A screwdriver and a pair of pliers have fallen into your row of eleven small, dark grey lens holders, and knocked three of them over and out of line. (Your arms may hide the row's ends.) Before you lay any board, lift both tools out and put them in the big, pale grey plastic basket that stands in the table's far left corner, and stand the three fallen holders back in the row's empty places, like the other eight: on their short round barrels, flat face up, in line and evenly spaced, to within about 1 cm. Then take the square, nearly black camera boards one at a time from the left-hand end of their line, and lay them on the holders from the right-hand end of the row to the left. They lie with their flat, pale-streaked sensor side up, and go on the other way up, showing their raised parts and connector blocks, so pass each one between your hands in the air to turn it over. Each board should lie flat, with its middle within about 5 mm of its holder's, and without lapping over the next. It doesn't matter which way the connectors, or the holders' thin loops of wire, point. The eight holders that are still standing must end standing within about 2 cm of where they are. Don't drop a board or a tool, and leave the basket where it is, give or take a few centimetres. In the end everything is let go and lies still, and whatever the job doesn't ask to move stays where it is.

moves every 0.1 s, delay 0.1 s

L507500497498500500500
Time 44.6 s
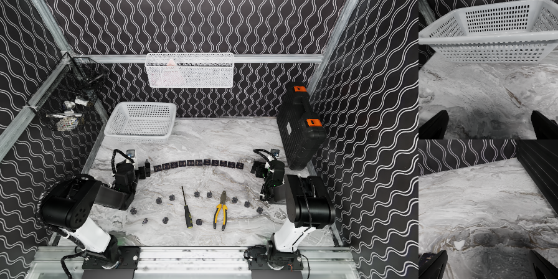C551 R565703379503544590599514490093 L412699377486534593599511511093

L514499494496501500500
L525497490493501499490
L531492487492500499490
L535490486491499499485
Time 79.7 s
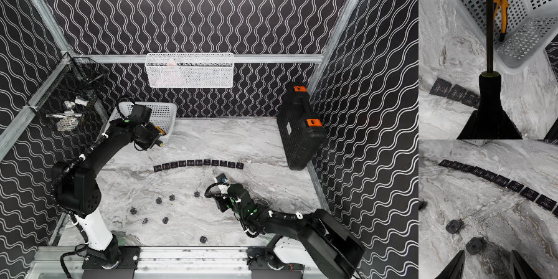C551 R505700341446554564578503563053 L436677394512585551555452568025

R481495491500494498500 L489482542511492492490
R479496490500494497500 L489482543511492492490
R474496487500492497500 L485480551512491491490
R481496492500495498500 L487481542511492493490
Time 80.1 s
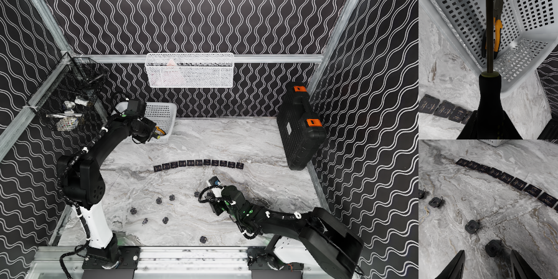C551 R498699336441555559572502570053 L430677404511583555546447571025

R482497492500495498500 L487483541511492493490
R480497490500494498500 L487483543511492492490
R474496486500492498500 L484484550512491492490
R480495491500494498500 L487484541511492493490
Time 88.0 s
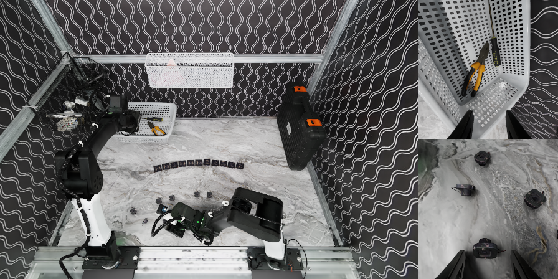C551 R454715314427565523530500596052 L413675417506572569523432569037

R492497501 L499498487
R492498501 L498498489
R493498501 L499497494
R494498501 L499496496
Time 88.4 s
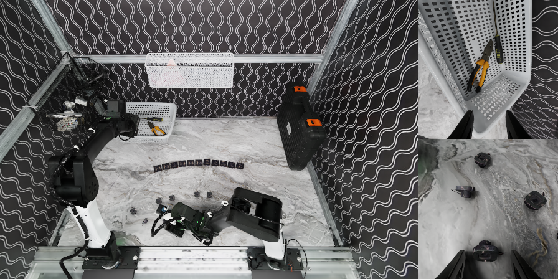C551 R453715314427564523530500595052 L412675412506572569523431569037

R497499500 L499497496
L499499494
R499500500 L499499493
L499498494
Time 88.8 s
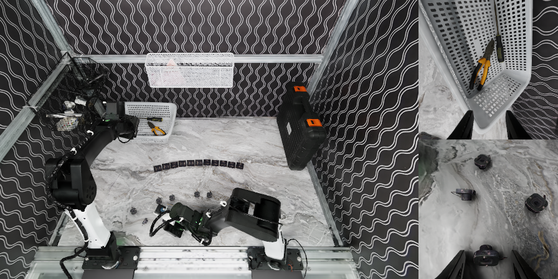C551 R453715314427564524530500595052 L412675409506571570523431569037

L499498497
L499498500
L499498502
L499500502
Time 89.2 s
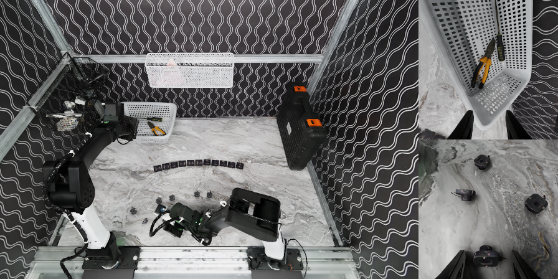C551 R452715314427564524530500595052 L412674408506571570523431568037

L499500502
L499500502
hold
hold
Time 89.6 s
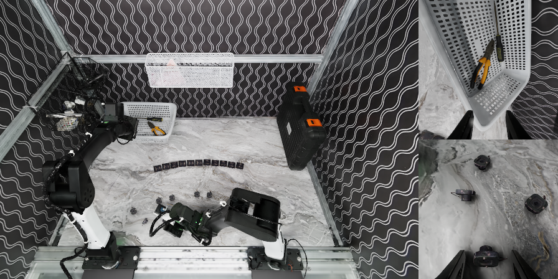C551 R452715314427564524530500595052 L412674408506570571523430568037

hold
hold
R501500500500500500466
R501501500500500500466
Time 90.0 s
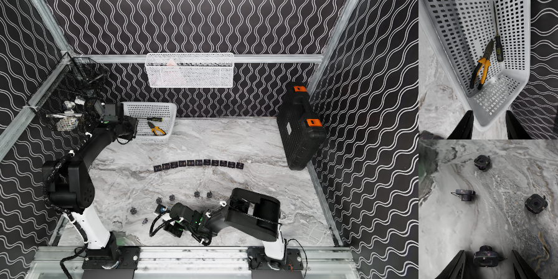C551 R452715314427564524530500595038 L412674408506570571523430567037

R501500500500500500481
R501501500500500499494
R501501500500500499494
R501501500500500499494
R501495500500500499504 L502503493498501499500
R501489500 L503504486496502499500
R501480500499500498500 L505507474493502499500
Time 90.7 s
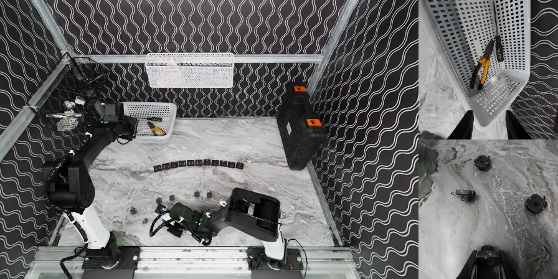C551 R452715314427564524530500595024 L412675408506571570523431568037

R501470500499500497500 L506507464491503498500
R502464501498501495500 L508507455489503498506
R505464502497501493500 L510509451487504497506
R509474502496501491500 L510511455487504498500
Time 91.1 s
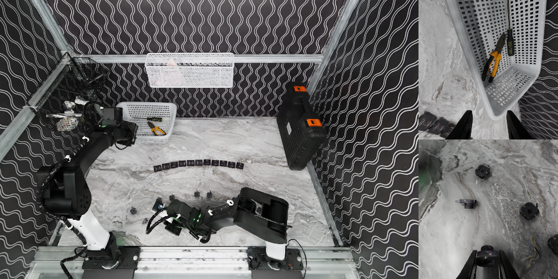C551 R451705315428566523531500595024 L413676397509576565524435572043

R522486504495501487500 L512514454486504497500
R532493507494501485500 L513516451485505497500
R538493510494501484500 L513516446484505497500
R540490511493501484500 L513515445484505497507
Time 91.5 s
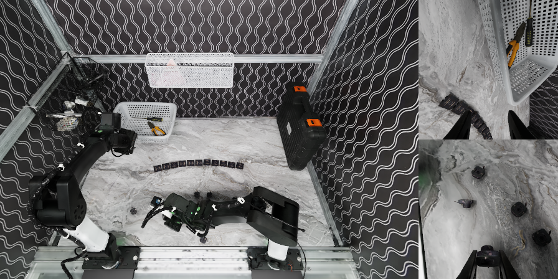C551 R457703318438575523533499594024 L415679385513582556524443579043

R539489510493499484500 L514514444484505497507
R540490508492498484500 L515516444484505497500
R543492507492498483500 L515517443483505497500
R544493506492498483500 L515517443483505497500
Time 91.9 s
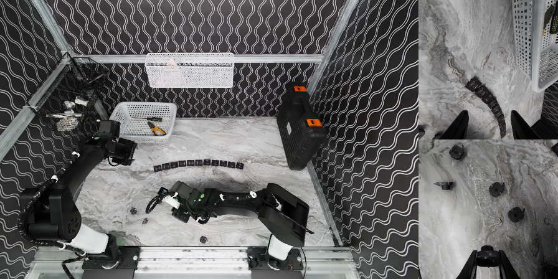C551 R467700324450584520536499593024 L418682371516588545526452584049

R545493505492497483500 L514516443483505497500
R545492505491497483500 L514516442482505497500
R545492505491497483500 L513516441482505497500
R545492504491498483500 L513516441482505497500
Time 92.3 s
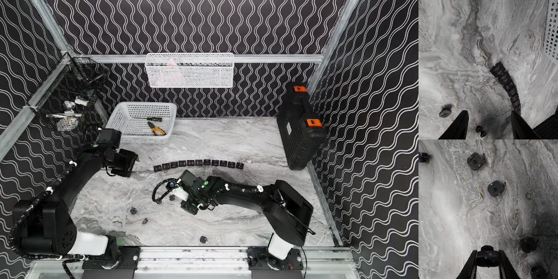C551 R478699329464592516537499593024 L421686357520592534528461588049

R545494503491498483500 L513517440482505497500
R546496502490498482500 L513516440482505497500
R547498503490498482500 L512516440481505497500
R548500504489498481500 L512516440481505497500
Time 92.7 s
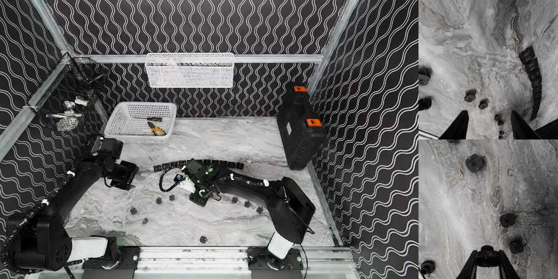C551 R488696334476597511538499593024 L424689342524595522531471591049

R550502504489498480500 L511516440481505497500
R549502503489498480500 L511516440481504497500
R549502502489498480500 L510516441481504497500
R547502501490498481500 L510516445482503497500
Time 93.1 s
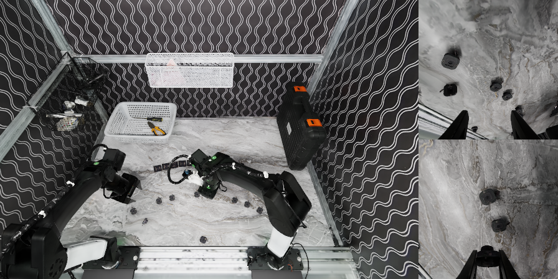C551 R499697339491599505539499592024 L427694328527596509535481592049

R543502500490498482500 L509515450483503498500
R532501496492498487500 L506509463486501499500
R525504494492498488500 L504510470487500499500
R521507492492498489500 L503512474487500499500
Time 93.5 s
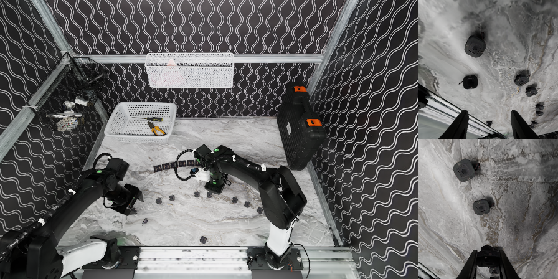C551 R507698342503600500539499592024 L429697320529596501538488592049

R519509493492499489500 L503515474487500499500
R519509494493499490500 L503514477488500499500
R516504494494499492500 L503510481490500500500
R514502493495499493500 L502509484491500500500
